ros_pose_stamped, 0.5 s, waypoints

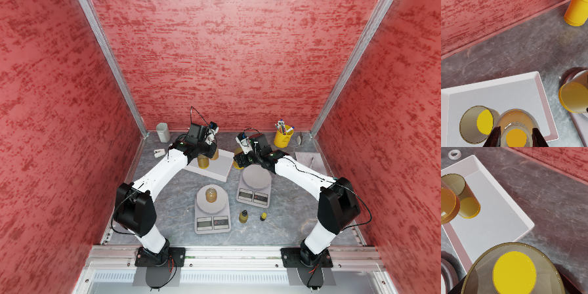R 408 -45 174, 60 42 -68, 57 -82 0, 66. L 422 94 225, 64 -38 -67, -52 -85 -1, 26. Camera -129 55 872, 65 0 -76, 0 -100 0
right_pose: {position: {x: 0.4079, y: -0.0450, z: 0.1738}, orientation: {x: -0.874, y: -0.276, z: -0.382, w: 0.120}}
right_gripper: {position: 0.0659}
left_pose: {position: {x: 0.4220, y: 0.0940, z: 0.2247}, orientation: {x: 0.878, y: -0.248, z: 0.394, w: 0.107}}
left_gripper: {position: 0.0260}

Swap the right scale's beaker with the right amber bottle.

right_pose: {position: {x: 0.4509, y: 0.0383, z: 0.1588}, orientation: {x: -0.879, y: -0.270, z: -0.376, w: 0.117}}
right_gripper: {position: 0.0517}
left_pose: {position: {x: 0.4464, y: 0.1547, z: 0.2277}, orientation: {x: 0.886, y: -0.238, z: 0.386, w: 0.101}}
left_gripper: {position: 0.0123}
